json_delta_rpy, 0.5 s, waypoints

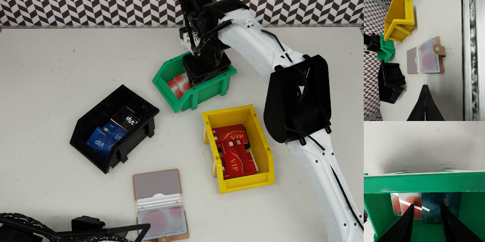R 494 -49 39, 18 14 -97, 49 -87 -4, 46. L 89 112 63, 58 -49 -65, -76 -4 -65, 0. Camera -122 -3 715, 58 0 -81, 0 -100 0

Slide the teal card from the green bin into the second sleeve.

{"right": {"position": {"x": 6.3, "y": -6.6, "z": 10.0}, "rotation": {"roll": -1.5, "pitch": -1.8, "yaw": -0.5}, "grip": 0.67}, "left": {"position": {"x": 0.5, "y": 0.9, "z": -0.4}, "rotation": {"roll": 0.6, "pitch": 0.3, "yaw": 0.1}}}
